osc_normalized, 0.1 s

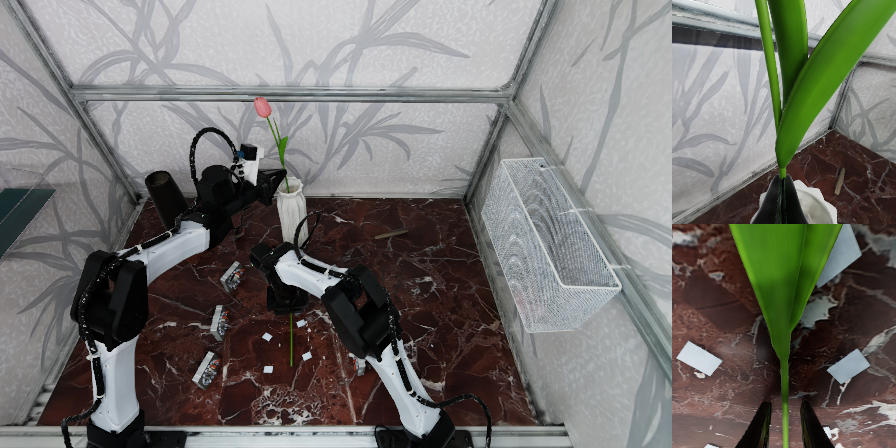R 311 3 13, 0 0 -100, 10 -100 0, 24. L 566 23 276, 71 -70 -4, -69 -71 16, 2. Camera -102 -110 867, 64 -1 -76, 0 -100 1

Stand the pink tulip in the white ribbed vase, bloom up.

[-0.011, -0.006, -0.006, 0.000, 0.008, 0.000, 0.50, 0.000, 0.000, 0.000, 0.000, 0.000, 0.000, 1.00]
